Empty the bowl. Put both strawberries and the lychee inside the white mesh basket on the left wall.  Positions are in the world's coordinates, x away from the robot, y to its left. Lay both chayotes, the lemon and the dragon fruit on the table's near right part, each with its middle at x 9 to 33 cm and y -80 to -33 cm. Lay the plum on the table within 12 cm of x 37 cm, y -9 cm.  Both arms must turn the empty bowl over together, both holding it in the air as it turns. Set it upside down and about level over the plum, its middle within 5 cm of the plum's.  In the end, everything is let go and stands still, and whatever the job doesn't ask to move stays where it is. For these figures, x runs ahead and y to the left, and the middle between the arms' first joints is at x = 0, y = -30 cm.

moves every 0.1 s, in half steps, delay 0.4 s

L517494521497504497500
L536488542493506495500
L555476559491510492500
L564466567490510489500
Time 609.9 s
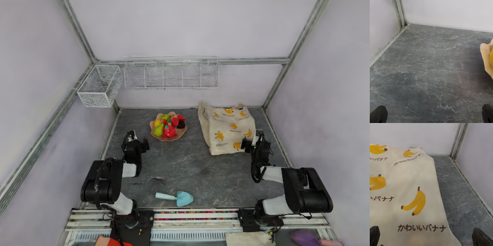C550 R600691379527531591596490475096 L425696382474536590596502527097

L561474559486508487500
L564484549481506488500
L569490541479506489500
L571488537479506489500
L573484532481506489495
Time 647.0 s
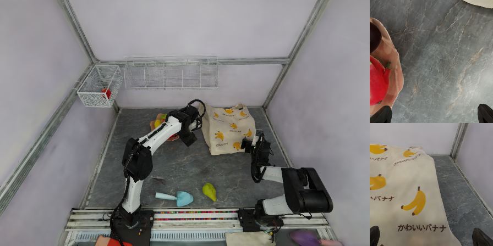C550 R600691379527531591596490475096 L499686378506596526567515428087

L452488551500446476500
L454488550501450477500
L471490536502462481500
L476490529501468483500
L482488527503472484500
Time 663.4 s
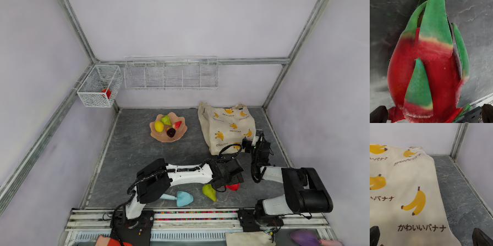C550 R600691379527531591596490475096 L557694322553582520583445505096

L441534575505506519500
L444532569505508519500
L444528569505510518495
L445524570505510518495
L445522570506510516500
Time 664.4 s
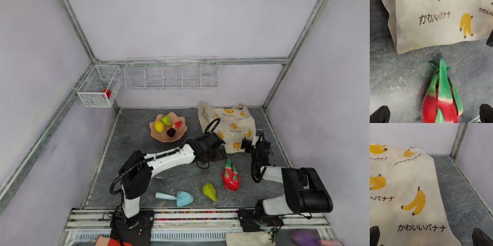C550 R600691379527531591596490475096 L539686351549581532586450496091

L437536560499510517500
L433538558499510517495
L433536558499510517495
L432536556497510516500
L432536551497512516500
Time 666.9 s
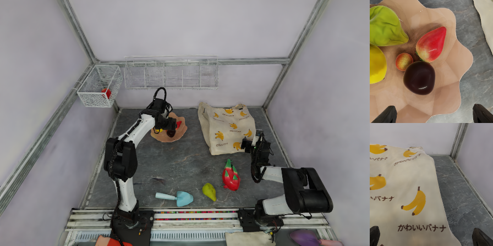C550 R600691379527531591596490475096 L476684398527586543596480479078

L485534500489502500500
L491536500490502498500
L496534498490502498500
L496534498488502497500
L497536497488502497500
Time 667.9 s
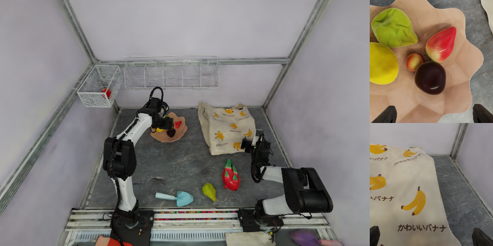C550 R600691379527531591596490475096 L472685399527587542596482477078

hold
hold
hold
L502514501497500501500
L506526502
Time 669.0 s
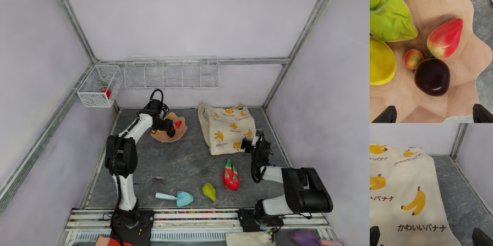C550 R600691379527531591596490475096 L472694399527590535595480478078

L525518524502504501500
L520522515
L518520514499502502500
L518514514
L517510516500502500500
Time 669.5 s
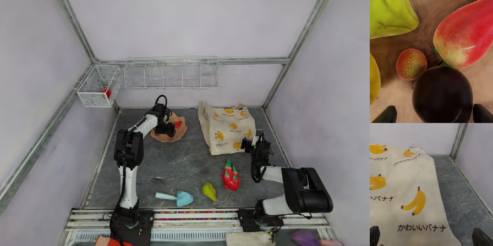C550 R600691379527531591596490475096 L473706402526593528596480479078

L516510513
L516514513
L516512509
L516508509500502500500
L515504511
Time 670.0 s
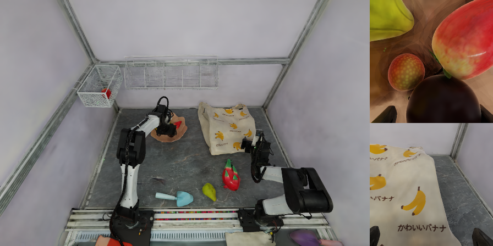C550 R600691379527531591596490475096 L475709403526593526596480479078

L515500511502502501495
L514500508502502501495
L513500506500502500494
L513500506500502500494
L513500506500502500494
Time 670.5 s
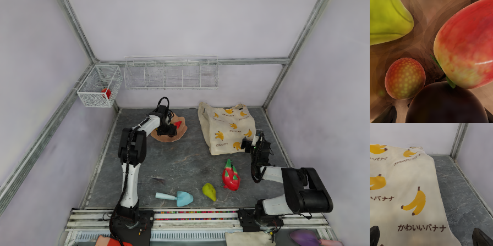C550 R600691379527531591596490475096 L475711404525593525596480479075

L511502500499502502494
L506502496499500502494
L500502496497500501494
L496502498497498501494
L494502498499498502494
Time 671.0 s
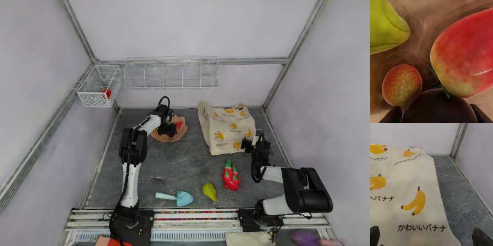C550 R600691379527531591596490475096 L477711405526593526595480478065

L496502498499498502494
L494502498499500502494
L496502498499500502494
L496502498500500500494
L496502498500500500495
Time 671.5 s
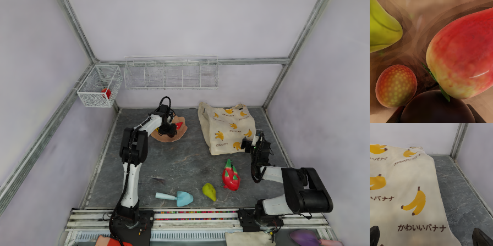C550 R600691379527531591596490475096 L477711405526593525595480477055

L496502498500500500495
L498502499500500500507
hold
hold
hold
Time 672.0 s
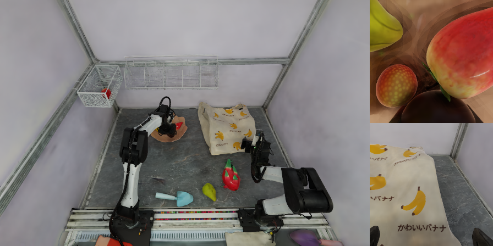C550 R600691379527531591596490475096 L477711405526593525595480477052

L497478497504500500500
L494456493507498499500
L490414487517498496500
L486372483524498495500
L484350461532500497500
L484348441536502498500
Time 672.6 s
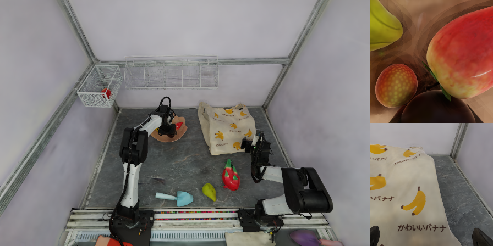C550 R600691379527531591596490475096 L477712404526593525595480477052

L482386422531504503500
L486420426529506504500
L490446432528508506500
L499462462522508505500
L496464463524506504500
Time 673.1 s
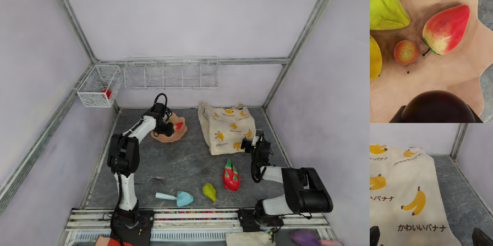C550 R600691379527531591596490475096 L474694394526590534595482476052

L492464459527506503500
L485470435526508505500
L493462460524506504500
L494468469527506503500
L490484463526506505500
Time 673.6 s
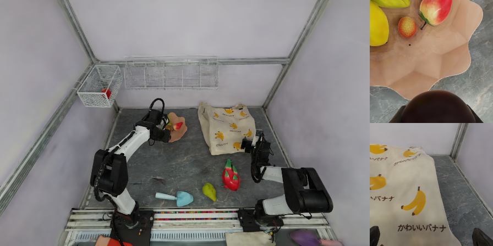C550 R600691379527531591596490475096 L470689378523588541595488472052

L482502440524508506500
L486514448517508507500
L491526466514508508500
L494540478507506509500
L498552495498506510500
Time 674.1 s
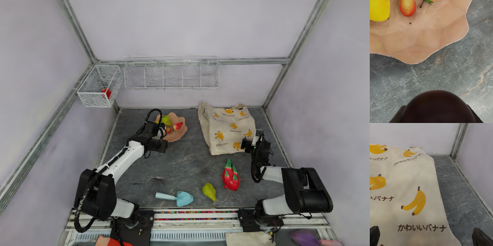C550 R600691379527531591596490475096 L467689365522586546595493468052

L503546512493504510500
L509542526492504508500
L509528524495502507500
L512512527499502502500
L512502532502502501500
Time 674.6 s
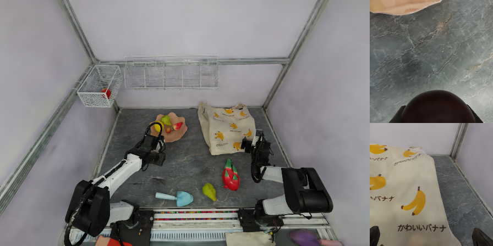C550 R600691379527531591596490475096 L464701354517590541594499465052

L513502534502502501500
L512500532
L511498529504502500500
L510490528507502499500
L510492528504502500500
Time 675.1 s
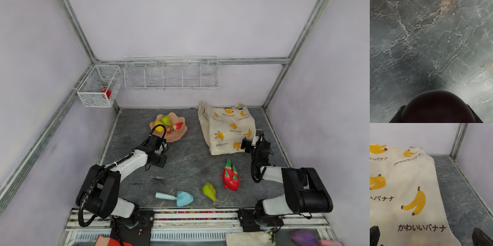C550 R600691379527531591596490475096 L464710354513594532594499465052

L510494528
L510498528504502502500
L509496526
L509490526506502501526
L509484524507502499526
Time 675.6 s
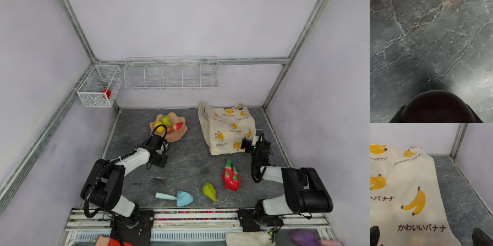C550 R600691379527531591596490475096 L464713355511595528594499465052

L509482524508502497515
L510484522508502497500
L507488518507502499500
L504494511
L502496505
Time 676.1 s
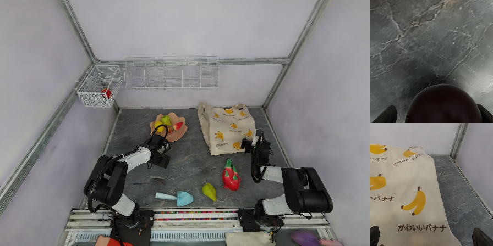C550 R600691379527531591596490475096 L464714356511596527594499465077

hold
hold
hold
L499472497511500496500
L499444493519500491500
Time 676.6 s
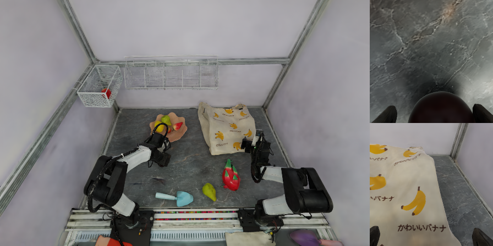C550 R600691379527531591596490475096 L465713358512595530593500464077

L496404489534500487500
L494384484542500483500
L494388515537504494500
L496404549526506505500
L501436572513508515500
L502454581507508518500
L497472577502508520500
L491488551499506517500
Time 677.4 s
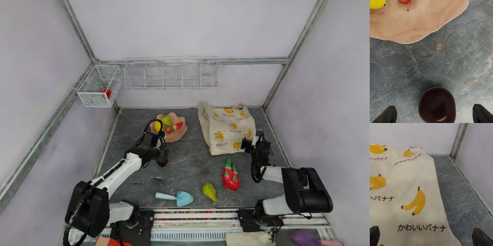C550 R600691379527531591596490475096 L466692360520583552593501463077

L488490554499504517500
L487488560499504517500
L490486578500506520500
L488490558500504515500
L484496556499504517505
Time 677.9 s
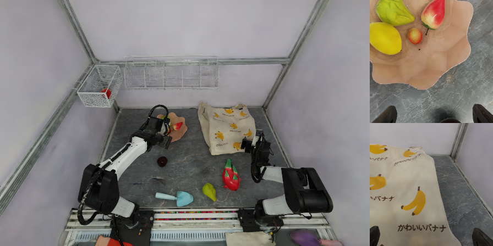C550 R600691379527531591596490475096 L469683377515582556589513457077

L484500561496506518505
L485500579498506519500
L485504559498504514500
L481510555497504516500
L481512553496506518500
